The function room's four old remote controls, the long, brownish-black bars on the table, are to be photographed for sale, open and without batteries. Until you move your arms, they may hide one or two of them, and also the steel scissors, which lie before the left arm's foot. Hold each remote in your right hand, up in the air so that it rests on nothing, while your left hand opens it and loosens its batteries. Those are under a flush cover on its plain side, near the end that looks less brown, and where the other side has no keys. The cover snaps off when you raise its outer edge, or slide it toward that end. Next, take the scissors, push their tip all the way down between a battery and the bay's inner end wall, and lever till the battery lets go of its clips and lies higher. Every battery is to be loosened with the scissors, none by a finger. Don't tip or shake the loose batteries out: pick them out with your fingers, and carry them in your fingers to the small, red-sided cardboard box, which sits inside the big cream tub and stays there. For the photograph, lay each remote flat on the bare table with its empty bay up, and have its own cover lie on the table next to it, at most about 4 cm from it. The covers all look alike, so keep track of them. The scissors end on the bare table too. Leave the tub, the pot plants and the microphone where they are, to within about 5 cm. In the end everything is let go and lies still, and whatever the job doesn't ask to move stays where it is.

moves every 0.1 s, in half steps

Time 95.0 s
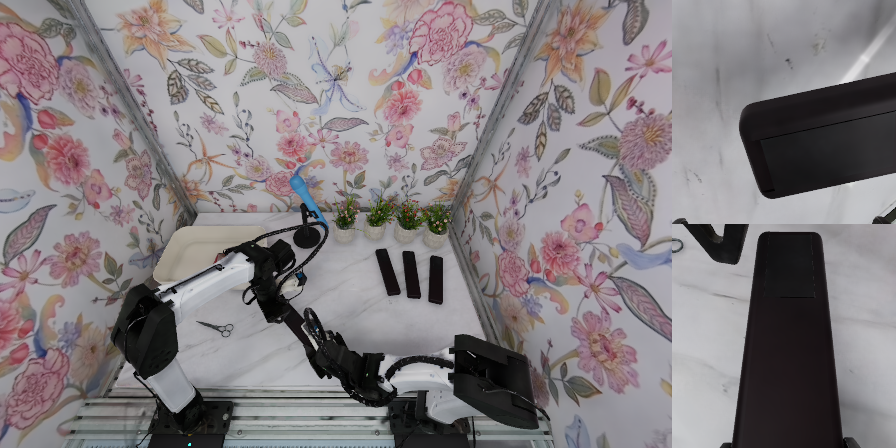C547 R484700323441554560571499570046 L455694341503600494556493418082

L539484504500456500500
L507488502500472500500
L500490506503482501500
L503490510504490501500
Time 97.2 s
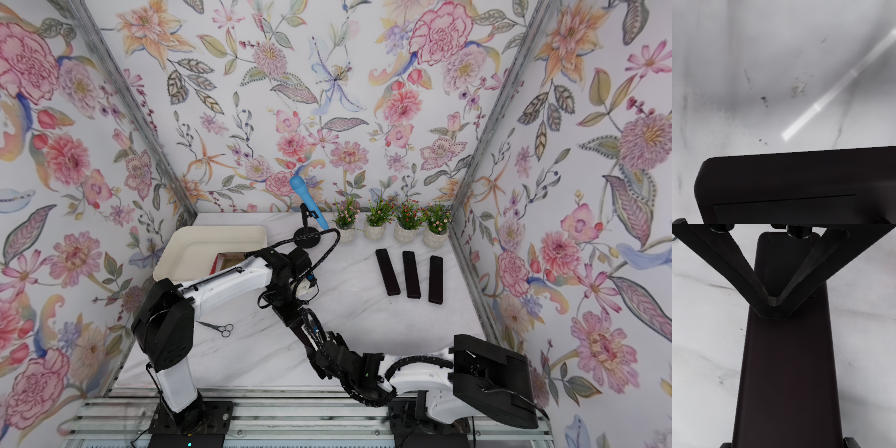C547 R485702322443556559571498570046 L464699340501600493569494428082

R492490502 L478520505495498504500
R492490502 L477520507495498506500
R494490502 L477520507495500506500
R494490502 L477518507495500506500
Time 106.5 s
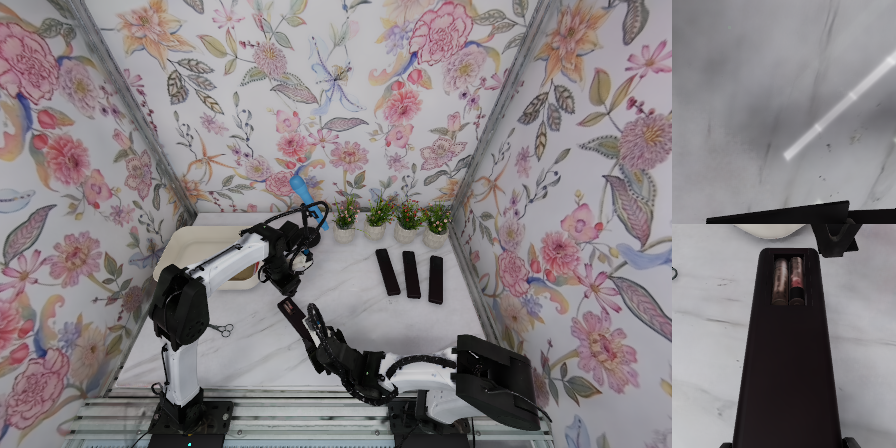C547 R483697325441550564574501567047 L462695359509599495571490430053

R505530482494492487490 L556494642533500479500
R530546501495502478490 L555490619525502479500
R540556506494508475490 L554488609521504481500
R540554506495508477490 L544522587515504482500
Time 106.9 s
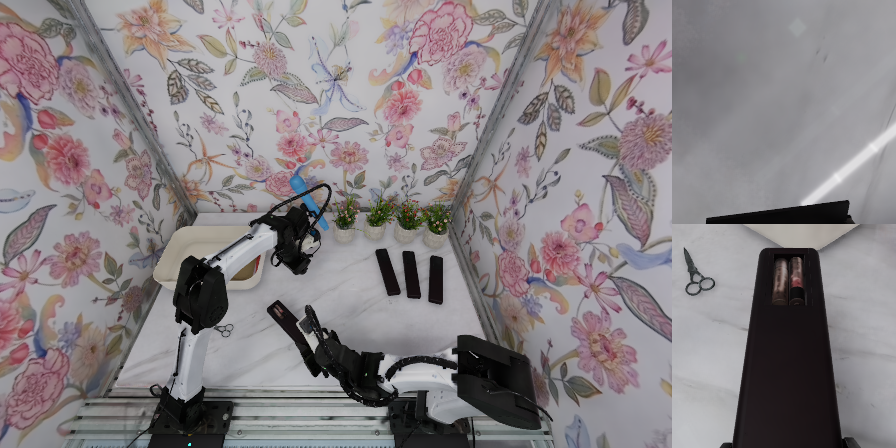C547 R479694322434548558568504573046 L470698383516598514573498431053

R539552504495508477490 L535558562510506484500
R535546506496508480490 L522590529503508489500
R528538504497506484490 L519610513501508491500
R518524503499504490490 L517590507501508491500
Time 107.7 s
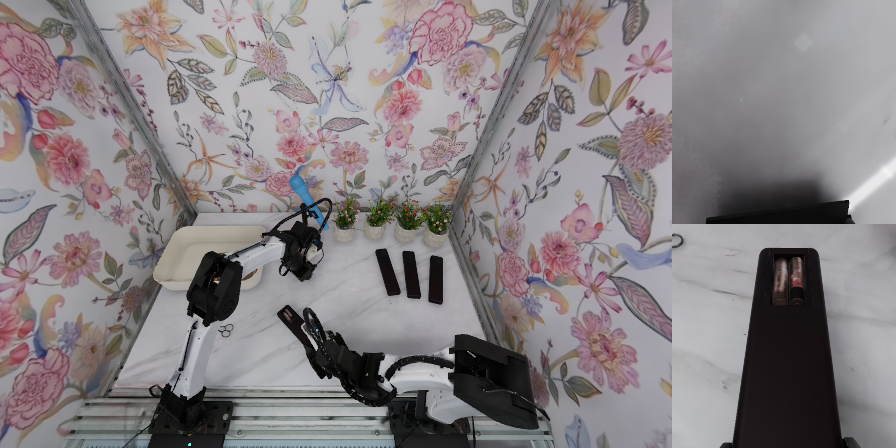C547 R484701322441555559570499571046 L471718389518597518573499432053

R498496501 L514496498499506492500
R497496499 L513498494498506492500
R497496499 L513498494496508493500
R497496499 L513494494496506493500
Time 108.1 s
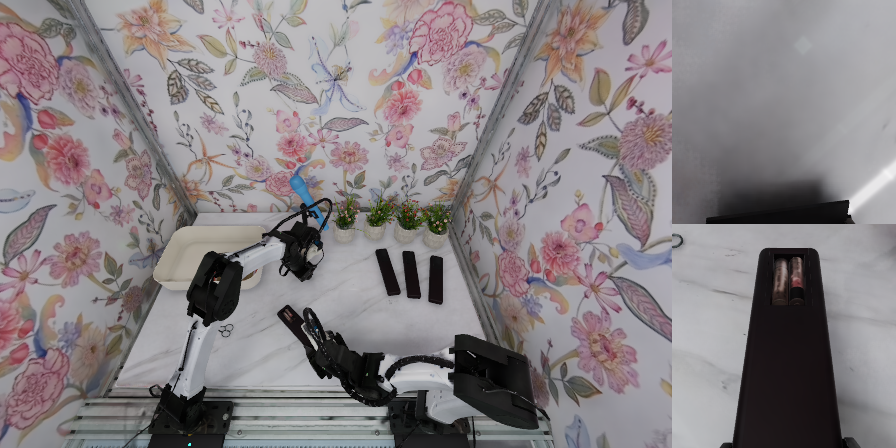C547 R484701322441555559570499571046 L472719389518597518572499431053

R497496499 L511494494496506495500
R497496499 L508494498498504494500
R497496499 L506494500
R497496499 L504496501
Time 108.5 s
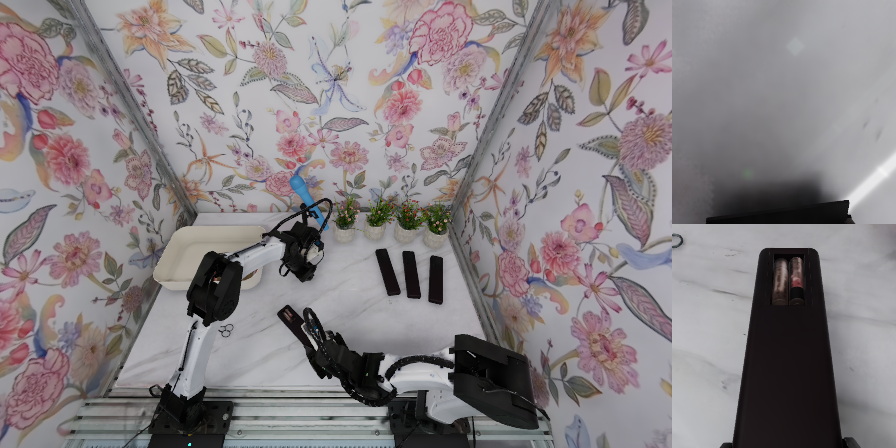C547 R484701322441555559570499571046 L473718388522596516570496429053

R498496501 L501496504
R498496501 L499496504
R498496501 L499496504
hold
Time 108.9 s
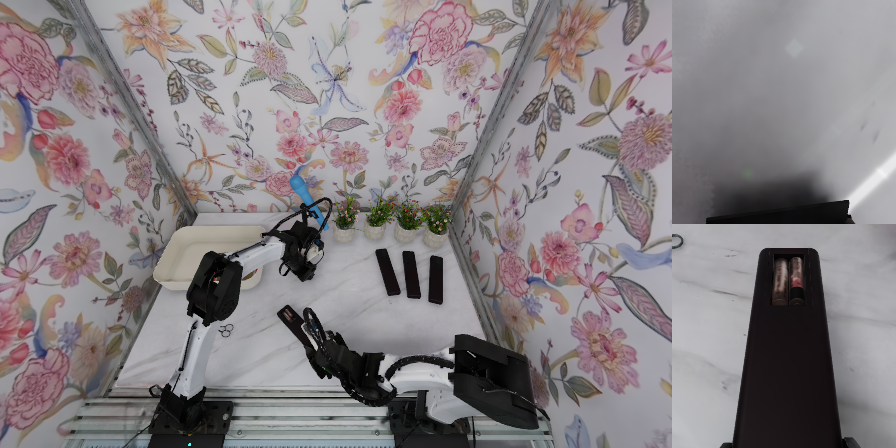C547 R484701322441555559570499571046 L473718389522596516570496429053

hold
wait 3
L500500500501500502514
L498500501501500502514
L498452501501500502509
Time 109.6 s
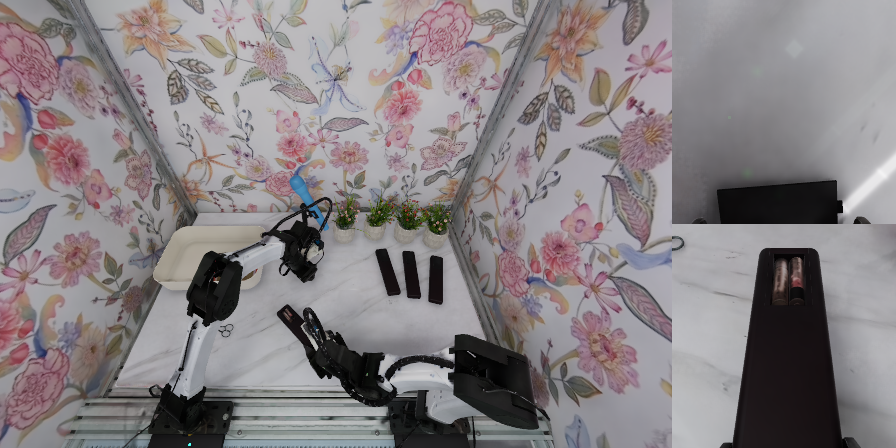C547 R484700322441555559570499571046 L473717389522596516570496429066

L497406499
L496366495501498502500
L489346485501496502500
L455372439499478503500
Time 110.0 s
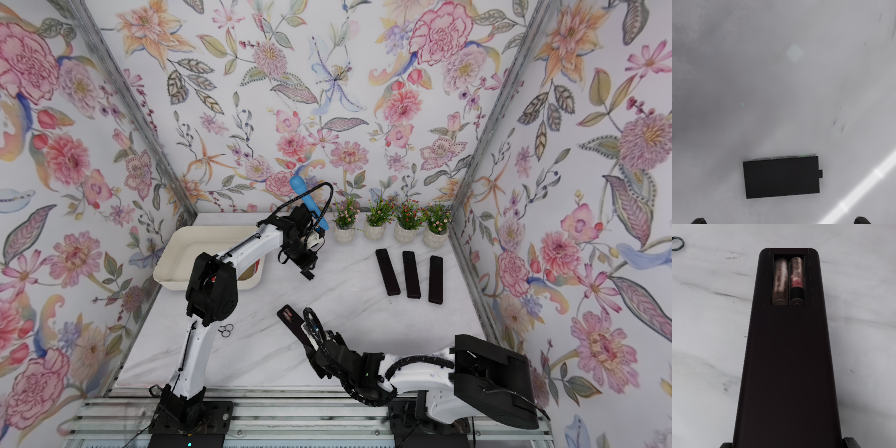C547 R484700322441555559570499571046 L474701391523596518571496429066

L424402400497460505500
L400442370497444505500
R500498500 L397466375503436503500
R496498501501500504490 L403484386507432502500
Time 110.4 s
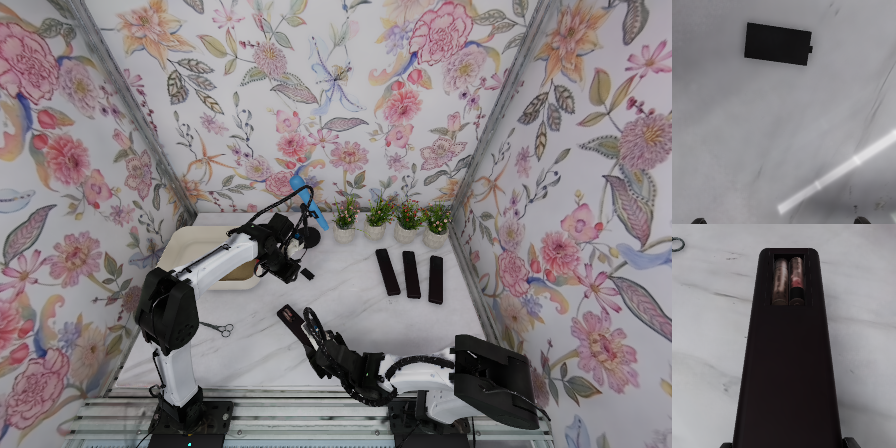C547 R484700323441554559570499571046 L459692369515597518585496447066

R495500504504500505490 L406488396511428501500
R491500505507500508490 L407488399513424502500
R492506507507498508490 L405490398515422501500
R495508506505500503490 L406500417514410504500
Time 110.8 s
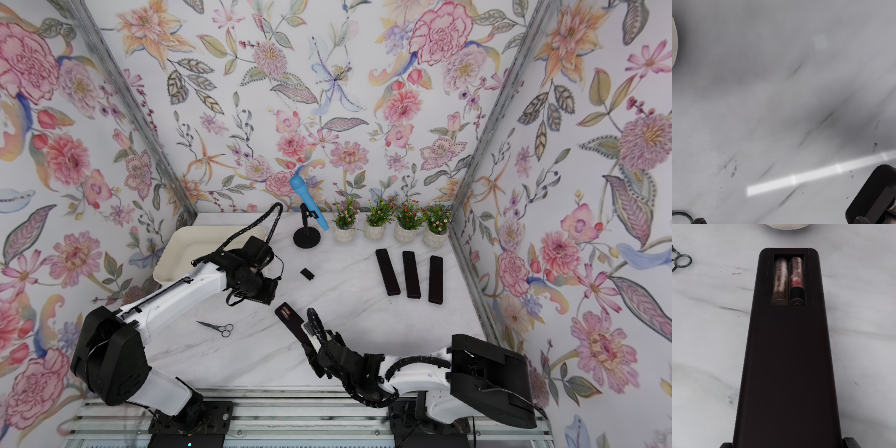C547 R483699323438550560570501571046 L446691352508597524597499475066

R497508505 L407512431513398506500
R499506504 L414524454511390507500
R499508504 L416534462509386508500
R501510504 L418534467509384510500
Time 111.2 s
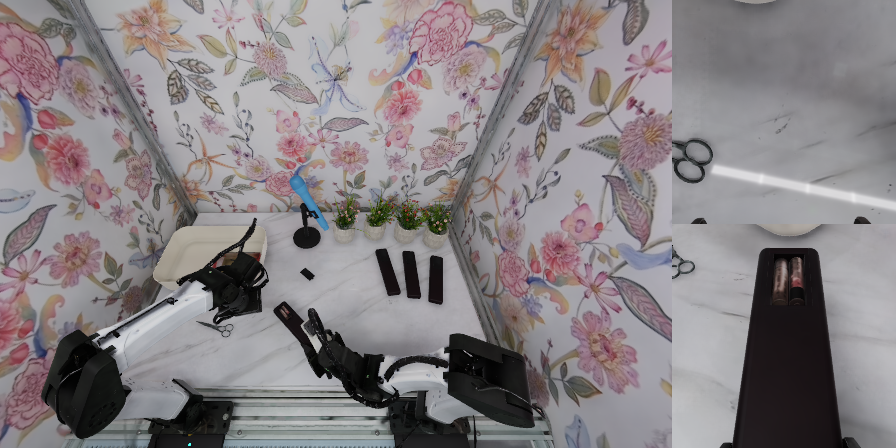C547 R482699323437549561570502571046 L433694343491596527596501529066

R503512503 L419532469511382509500
R503510503 L418532467509382510500
R503506501 L413536465508382512500
L413540463506382513500
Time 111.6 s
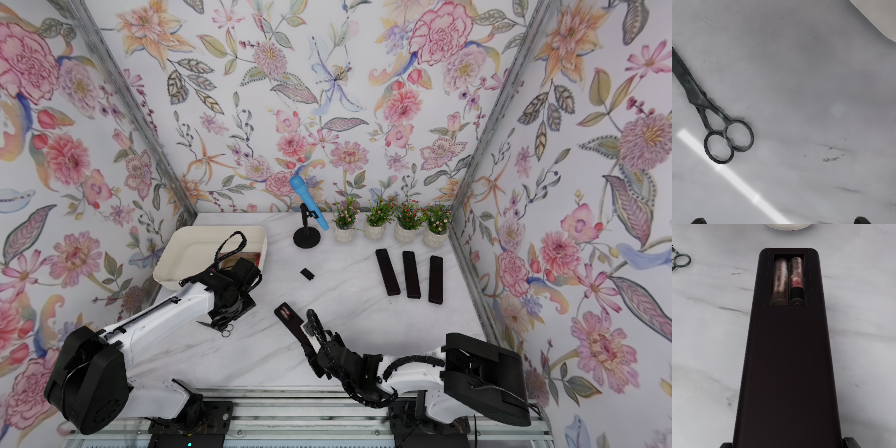C547 R482700323438550561570500571046 L424699340477595522566499575066

L414540460504382513500
L435528466504416511500
L455516472502448512500
L473508475499474511500
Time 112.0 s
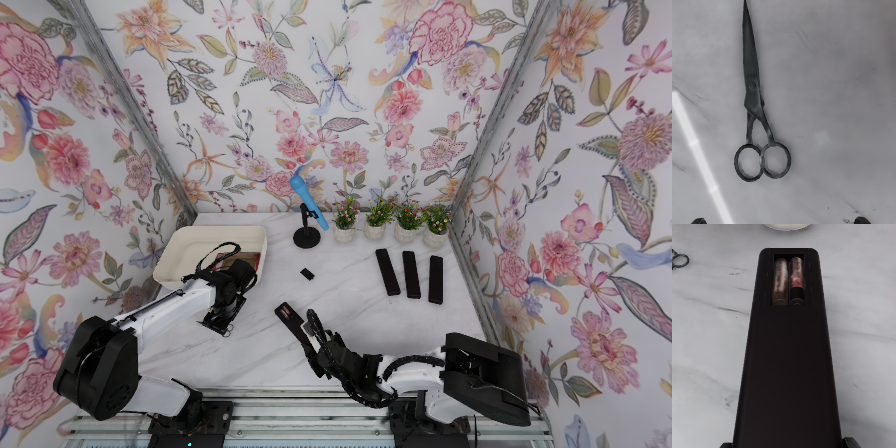C547 R482700323438549561570500571046 L418702339470594513533497594066

L478506476497486511500
L478506476495492512500
L478506476495494512500
L481504481495496510500
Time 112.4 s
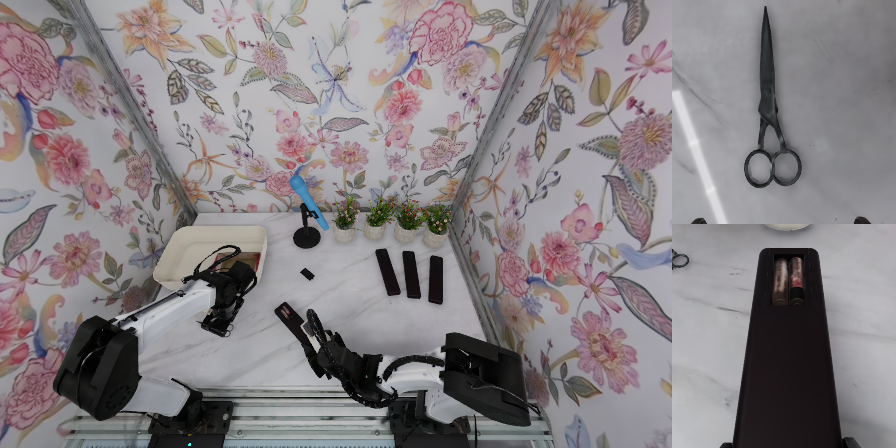C547 R482700323438549561570500571046 L416703337466594511528498596066

L488502487496498508500
L494500495
hold
hold
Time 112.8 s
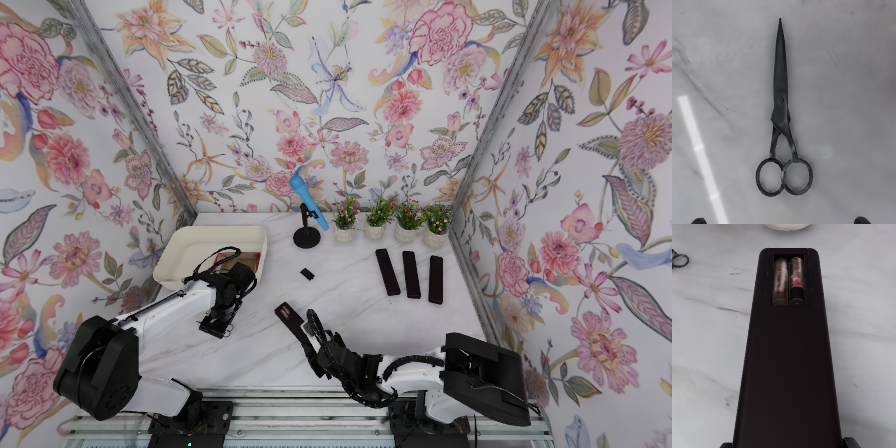C547 R482700323438549561570500571046 L414703336464593510527500596066

hold
hold
L465508522515502529481
L429514546531500557481
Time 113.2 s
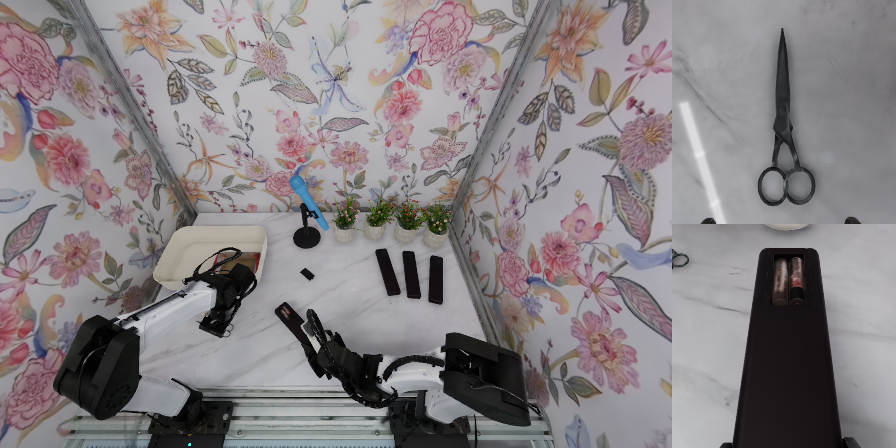C547 R482700323438549561570500571046 L412704336458590511527501596053

L410530548533500571489
L412534547534498573500
L432534538528500556500
L450532533524500543500
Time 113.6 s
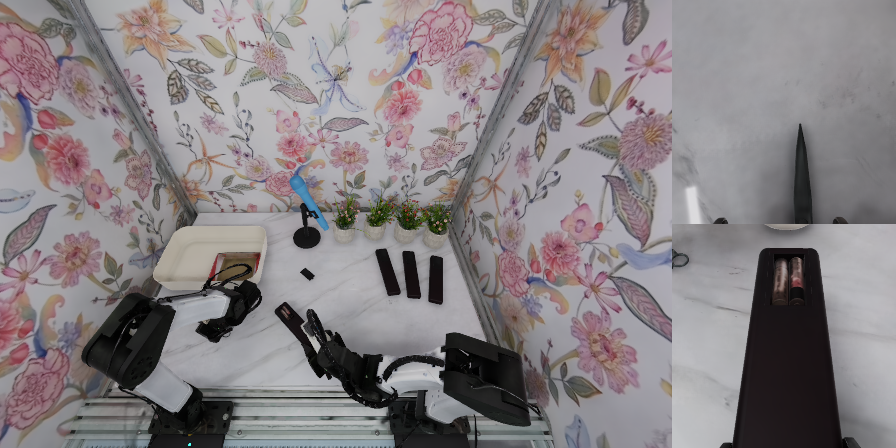C547 R482700323438550561570500571046 L399713337430569517528505596047

L472526532522500524500
L488524527519500513500
L495518523514500506500
L497514518511498503500
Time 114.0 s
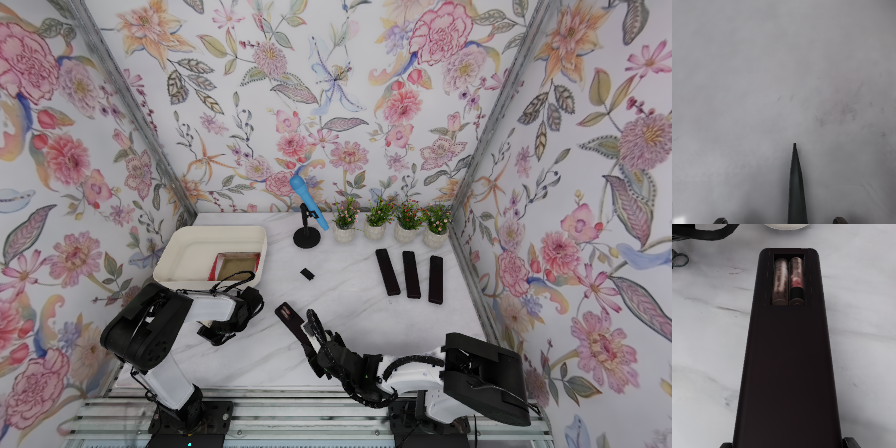C547 R482700323438550561570500571046 L396717339425563520528503596047

L498512513509498501500
L499512509506498500500
L498508507
L498504507
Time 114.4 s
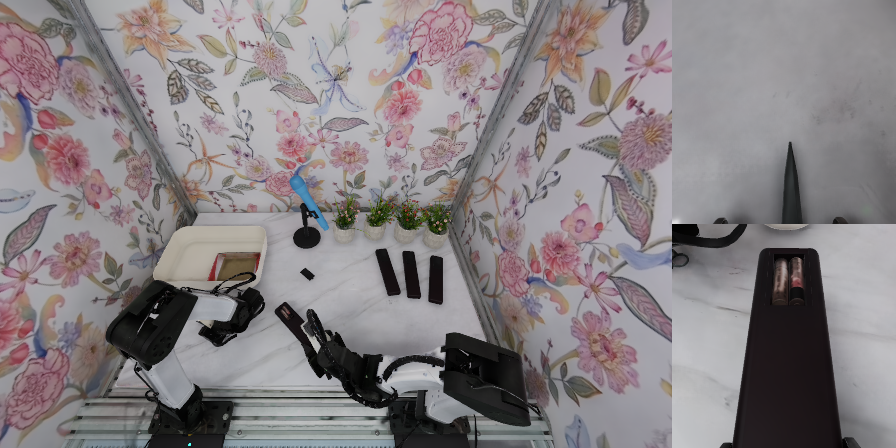C547 R482700323438550561570500571046 L396719340424562521528502596047

L498502507
L498502507
L497502505
L497502505
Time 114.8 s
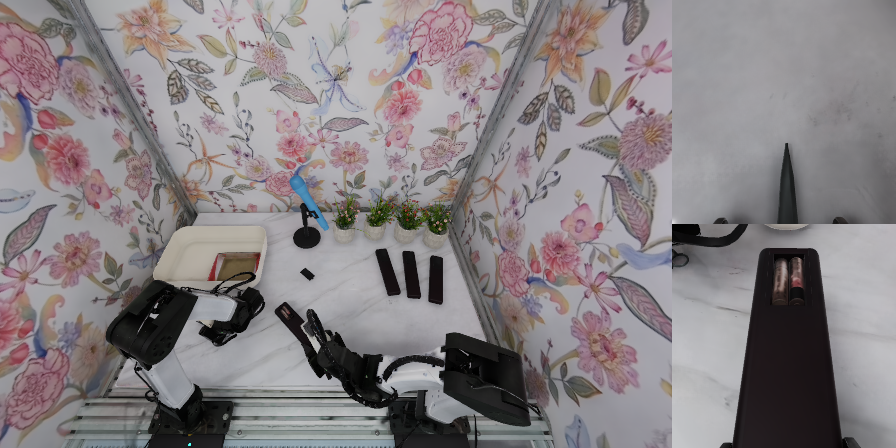C547 R482700323438550561570500571046 L396719340424562521528500596047

hold
hold
hold
hold
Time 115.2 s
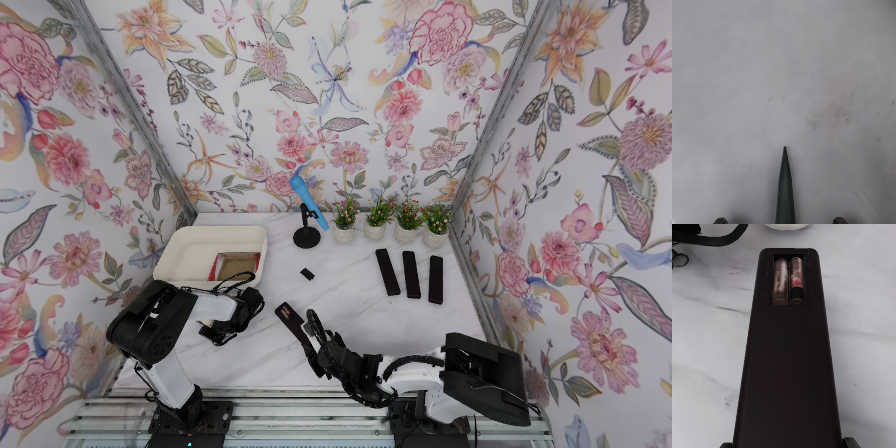C547 R482700323438550561570500571046 L396719341424561522527500596047

L502502499500500500460
L502502499500500500460
L502502499499500498475
L502502499499500498491
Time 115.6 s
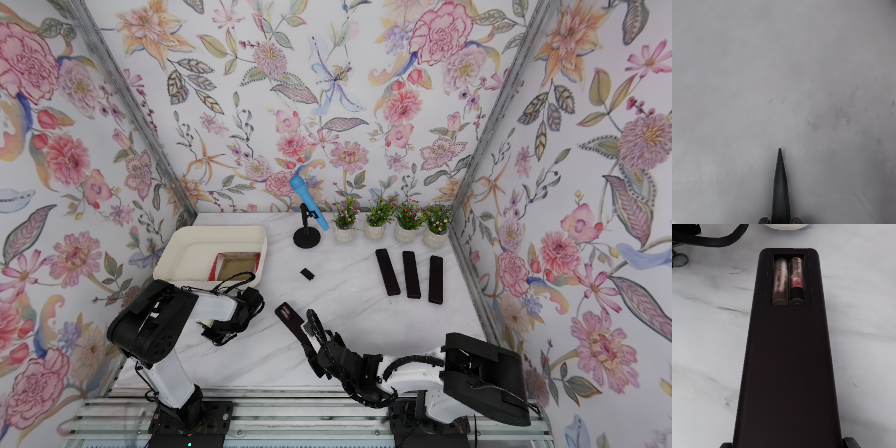C547 R482700323438550561570500571046 L396719341424561522527500596010

L504502499499500498492
L502502499499500498492
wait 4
L510468480487500492492
L517436461474500483492
L554406464466506460492
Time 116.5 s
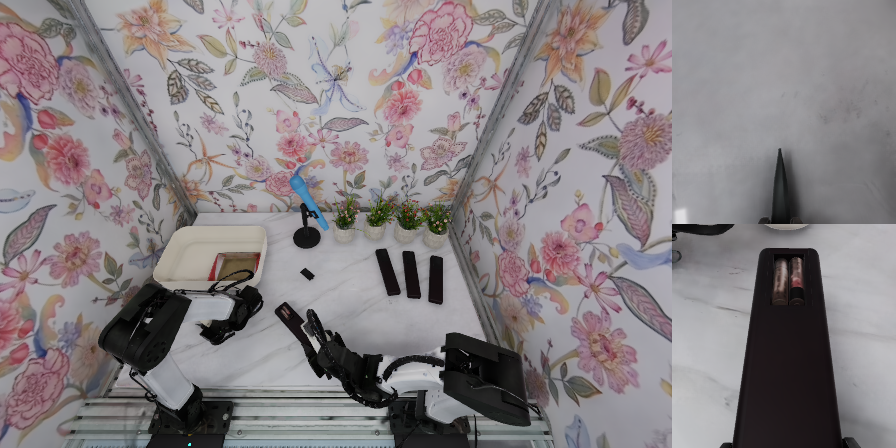C547 R482700323438550561570500571046 L398715339428567518527503596010

L585388477466514446492
L611390479460522433492
L622400467454528427492
L629408463450532422492
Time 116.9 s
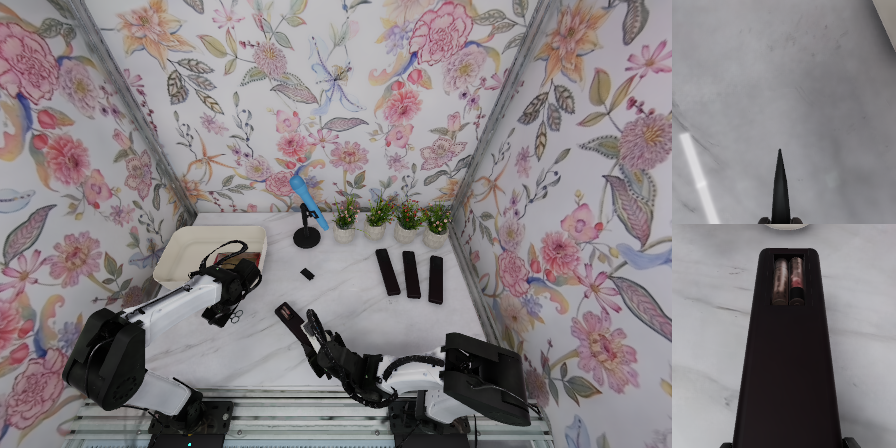C547 R482700323438550561570500571047 L415697341457589514536502593010

L635410463450534415492
L645420466452538410492
L652432468453540406492
L649454467449538405492
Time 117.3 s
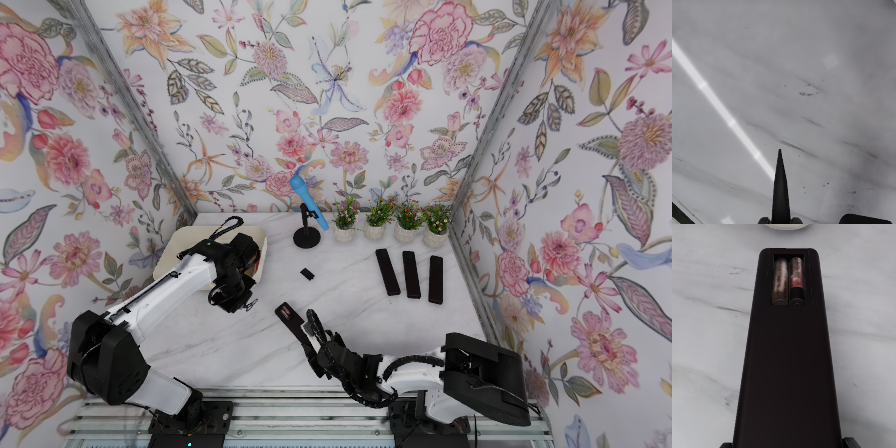C547 R482700323438550561570500571047 L436686341502600499552500585010

L650462469451538404492
L647464474454536403492
L646460479459534404492
L622470488464528413492
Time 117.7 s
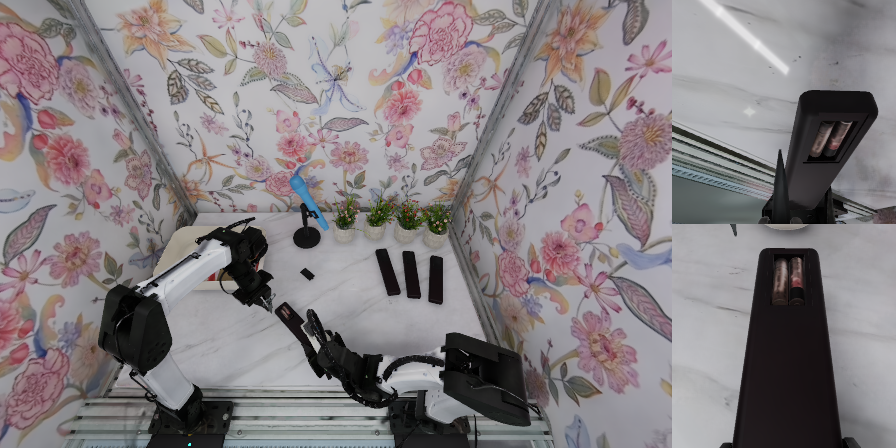C547 R482700323438550561570500571047 L457685338541587472564495576010

L599480496467524422492
L564496503472516440492
L535506510477508453492
L518496509486504469492
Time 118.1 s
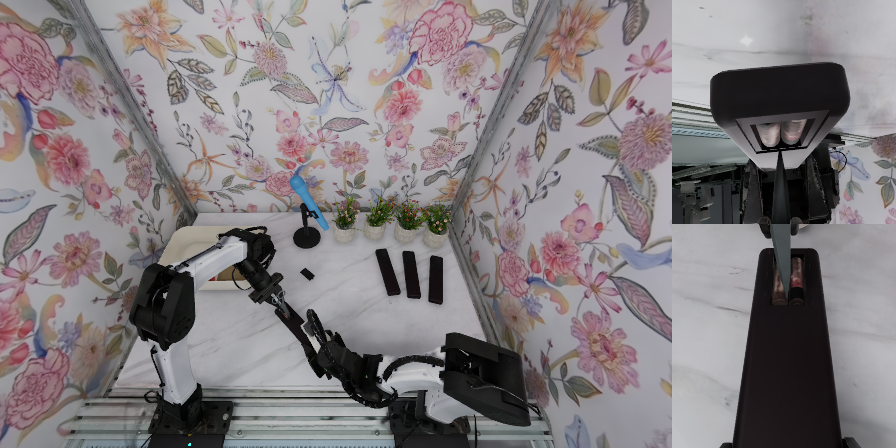C547 R482700323438550561570500571047 L465688339557570456568490573010

L512484505495502478492
L513474500500502485492
L511472501501502489492
L508474499501500491492
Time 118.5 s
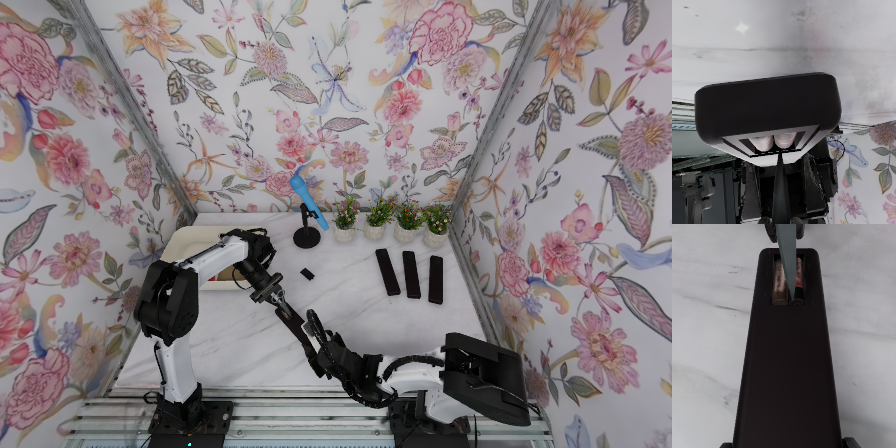C547 R482700323439550561571500571047 L466689340561565455568487572010

L508476498499500492492
L505482496
L503486497
L502490499
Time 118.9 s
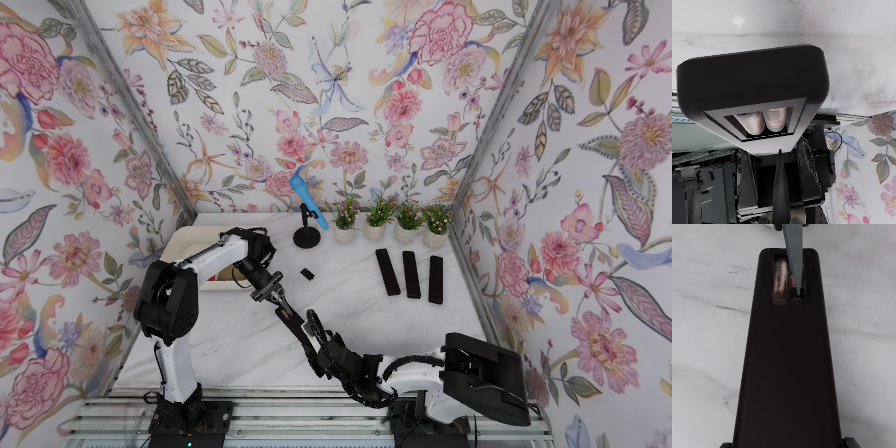C547 R482700323439550561571500571047 L466687340563563454568486572010

L500494500
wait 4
L500506500
L499512498502502499492
L499518498
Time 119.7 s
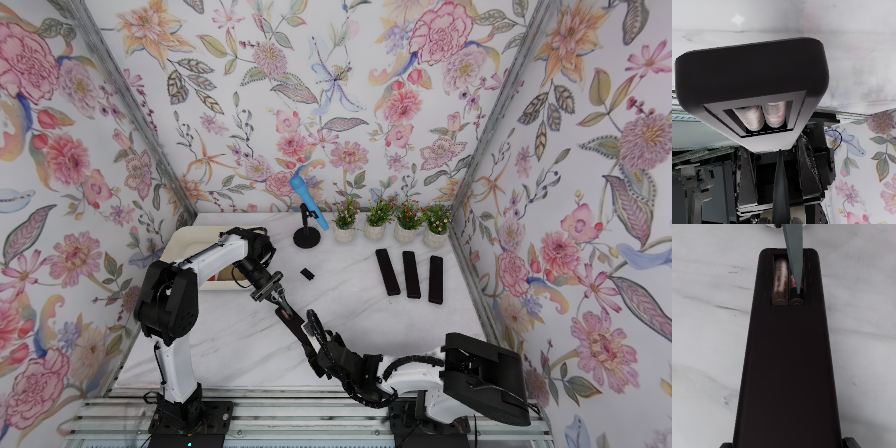C547 R482700323439550561571500571047 L467686339563562454568485572010

L501522496
L501522496500500500492
L499520496
L499518498
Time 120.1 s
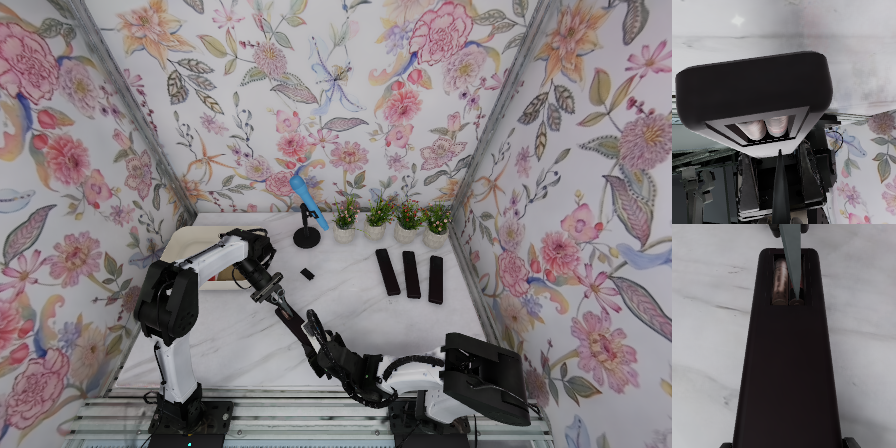C547 R482700323439550561571500571047 L466688339563562454568485572010

L499516498
L499516498
L499514498
L499514496
L499514496
